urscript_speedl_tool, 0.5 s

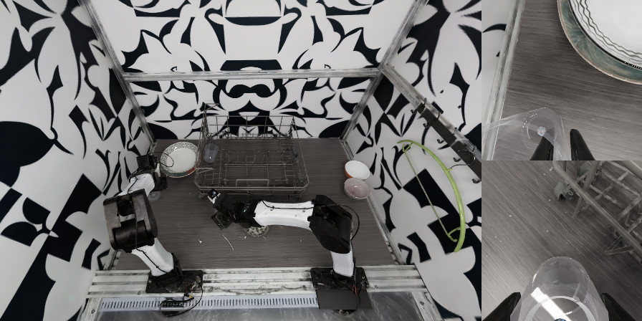R -81 809 371, -43 79 44, 67 -4 74, 67. L -389 812 507, -22 87 44, 97 14 21, 13. Camera 888, 0 78 63, 100 0 0

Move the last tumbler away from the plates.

speedl(in_tool([-0.003, -0.001, 0.000, 0.01, -0.01, 0.00]), a=5) # right
rq_move(0) # right
speedl(in_tool([-0.003, 0.001, 0.006, 0.00, 0.00, 0.00]), a=5) # left
rq_move(137) # left
